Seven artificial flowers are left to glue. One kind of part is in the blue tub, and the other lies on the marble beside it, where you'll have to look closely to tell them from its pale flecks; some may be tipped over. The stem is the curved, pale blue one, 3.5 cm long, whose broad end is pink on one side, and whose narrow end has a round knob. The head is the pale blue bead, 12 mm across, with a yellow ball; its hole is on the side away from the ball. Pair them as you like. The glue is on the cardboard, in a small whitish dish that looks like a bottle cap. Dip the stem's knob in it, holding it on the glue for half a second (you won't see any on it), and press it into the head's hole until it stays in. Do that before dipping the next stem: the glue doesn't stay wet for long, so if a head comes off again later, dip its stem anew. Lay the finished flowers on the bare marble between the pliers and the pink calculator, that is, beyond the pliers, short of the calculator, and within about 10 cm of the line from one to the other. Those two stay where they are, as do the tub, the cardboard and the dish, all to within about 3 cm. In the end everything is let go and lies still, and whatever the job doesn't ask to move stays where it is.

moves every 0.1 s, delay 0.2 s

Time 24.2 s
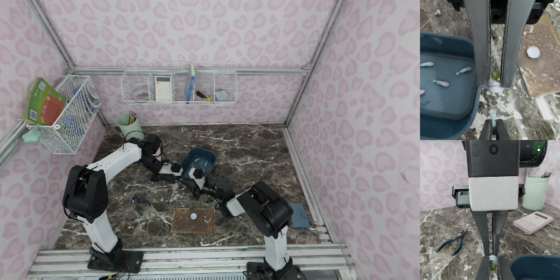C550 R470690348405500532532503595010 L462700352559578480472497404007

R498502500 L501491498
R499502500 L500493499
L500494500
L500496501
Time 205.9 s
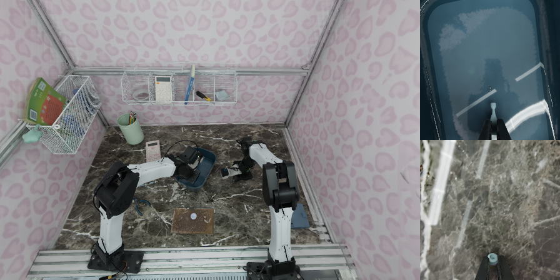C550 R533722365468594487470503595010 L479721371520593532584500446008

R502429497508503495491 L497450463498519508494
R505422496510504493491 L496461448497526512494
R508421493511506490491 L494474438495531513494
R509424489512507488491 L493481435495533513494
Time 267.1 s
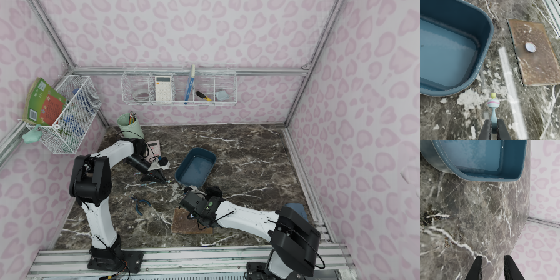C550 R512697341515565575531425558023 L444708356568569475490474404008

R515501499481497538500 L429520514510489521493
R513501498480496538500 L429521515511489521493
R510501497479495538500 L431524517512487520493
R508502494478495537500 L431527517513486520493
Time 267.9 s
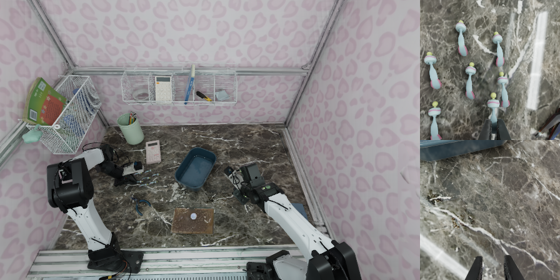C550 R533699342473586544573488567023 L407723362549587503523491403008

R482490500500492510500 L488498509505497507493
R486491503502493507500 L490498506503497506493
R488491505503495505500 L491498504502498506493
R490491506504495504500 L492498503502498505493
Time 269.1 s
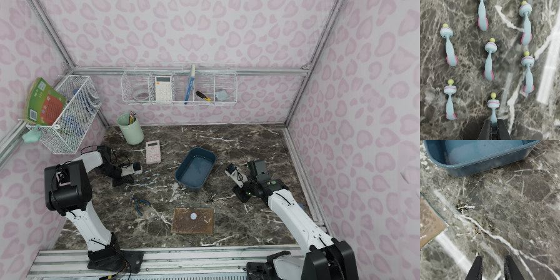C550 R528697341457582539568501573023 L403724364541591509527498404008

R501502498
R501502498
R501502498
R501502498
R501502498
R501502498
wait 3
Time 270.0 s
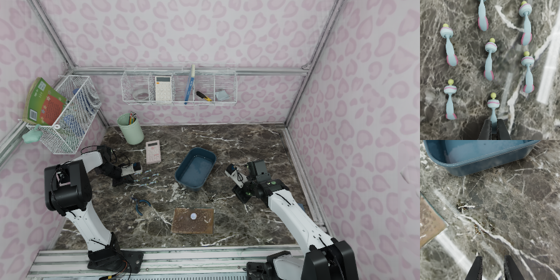C550 R528697341458582538568501573023 L403724365541591509527498404008

hold
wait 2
L500500500500501500514
L500500500500501500514
L500500500500500500512
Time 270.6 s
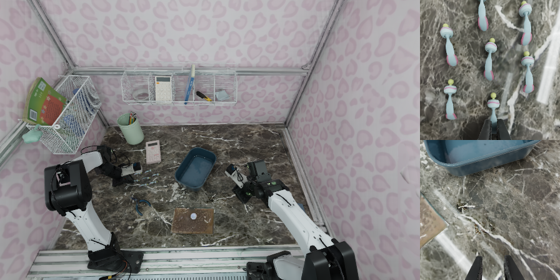C550 R528697341457582538568501573023 L403724364541591509527498404009

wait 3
L500499501
L499498500
L498487500
L496477500
L496471501501494501500
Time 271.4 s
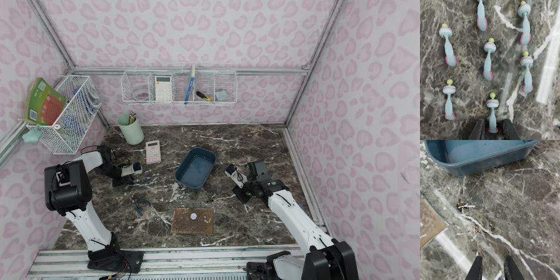C550 R528697341457582538568501573023 L404724364541591509527497404021

L495469503503488501500
L496469501503477501500
L496470499502467500500
L497474497502460498500
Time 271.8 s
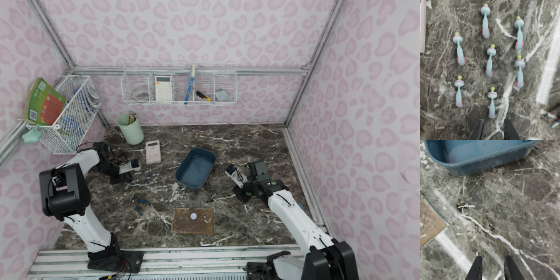C550 R528697341458582538568501573023 L403714364539591515534501406021

L495476500503456497500
L494480504505454496500
L493481506506453495500
L491484509508453492500
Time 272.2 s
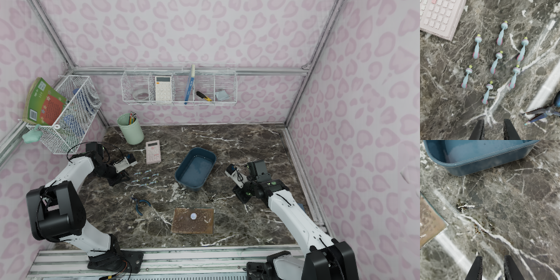C550 R528697341458582538568501573023 L404705360533589530566501425021

L491485511510454490500
L490490513508466493500
L491493515506478496500
L491495517504488500500
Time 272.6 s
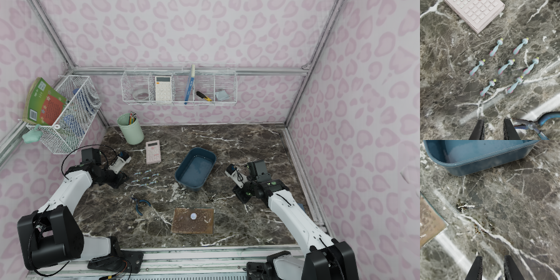C550 R528697341458582538568501573023 L404701357525585547590497457021

L492498514503492501500
L493499512503495502500
L493499511503496503500
L494499509503498503500
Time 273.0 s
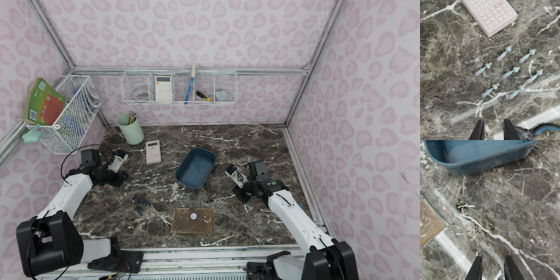C550 R528697341458582538568501573023 L403701359523584550593496465021

L496501506
L497501504
L499501502
hold
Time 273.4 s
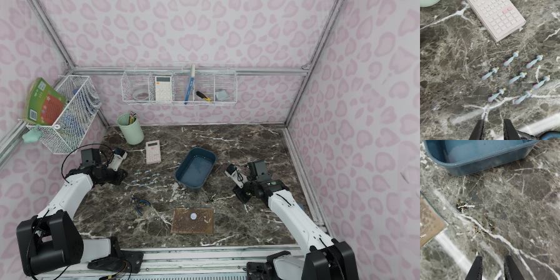C550 R528697341458582538568501573023 L402700361519583552594499467021

hold
hold
hold
hold
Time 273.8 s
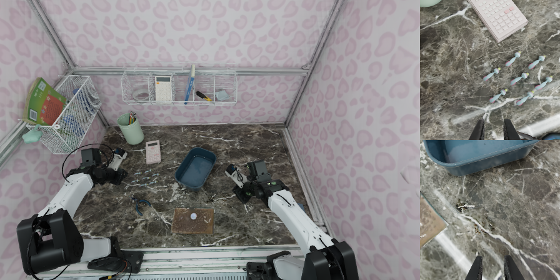C550 R528697341458582538568501573023 L401700361519583553595499467021

hold
hold
hold
hold
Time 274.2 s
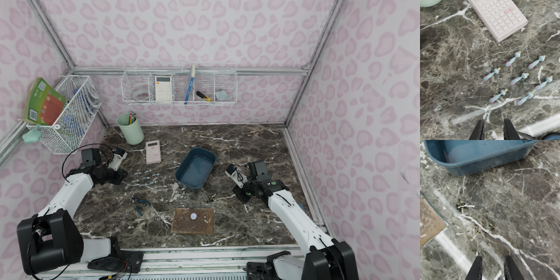C550 R528697341458582538568501573023 L401700361519583553595499467021

hold
hold
hold
hold
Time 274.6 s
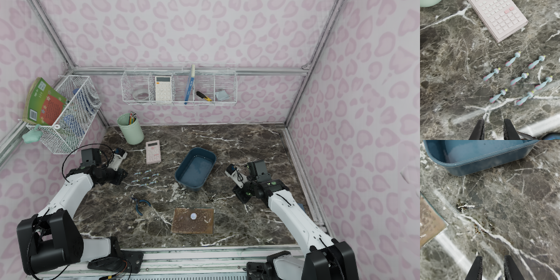C550 R528697341458582538568501573023 L401700361519583553595499467021

done
